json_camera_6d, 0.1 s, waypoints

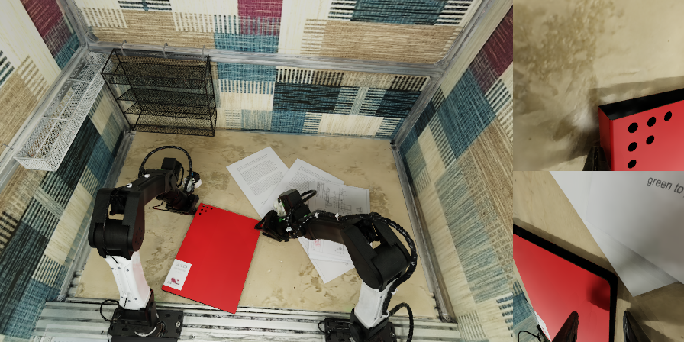R 18 199 1008, -68 27 68, 68 58 45, 35. L -222 144 1045, 35 50 79, 89 8 -44, 0. Camera 967, 3 -57 -82
{"right": {"position": [0.018, 0.199, 1.008], "rotation": [0.277, -0.767, 0.579, 0.678, 0.583, 0.447], "gripper": 0.035}, "left": {"position": [-0.222, 0.144, 1.045], "rotation": [0.288, -0.863, 0.415, 0.893, 0.085, -0.442], "gripper": 0.000}}

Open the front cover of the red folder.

{"right": {"position": [0.016, 0.193, 1.007], "rotation": [0.277, -0.781, 0.560, 0.663, 0.577, 0.477], "gripper": 0.036}, "left": {"position": [-0.221, 0.144, 1.045], "rotation": [0.293, -0.866, 0.404, 0.888, 0.090, -0.451], "gripper": 0.000}}
